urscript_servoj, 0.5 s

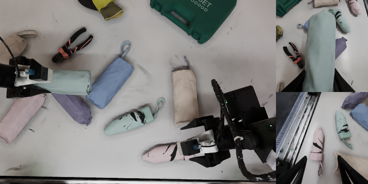R joints 17 74 41 -53 -39 -84, 157 -144 98, -14 62 -77, 97 23 0, 77. L joints 9 101 72 -64 38 102, 317 253 116, 7 -62 -78, -100 0 -8, 49. Camera 160 -4 737, 21 0 -98, 1 -100 0
servoj([0.2955, 1.2875, 0.7192, -0.9334, -0.6861, -1.4636]) # right
rq_move(53) # right
servoj([0.1605, 1.7698, 1.2570, -1.1239, 0.6648, 1.7782]) # left
rq_move(127) # left

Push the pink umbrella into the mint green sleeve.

servoj([0.2438, 1.2390, 0.6274, -0.9314, -0.7226, -1.5158]) # right
rq_move(233) # left
